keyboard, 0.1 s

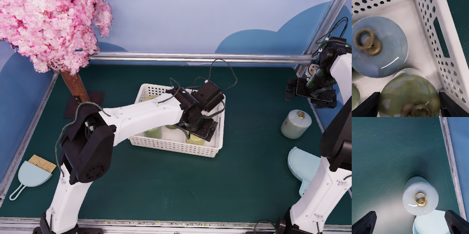R 434 595 511, 8 97 25, 95 0 -31, 93. L 77 654 440, 20 91 36, 88 -1 -47, 80. Camera 751, 0 80 60, 100 0 0

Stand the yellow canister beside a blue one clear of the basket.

R> a26 r2 w4 i1 q4 L> r21 x41
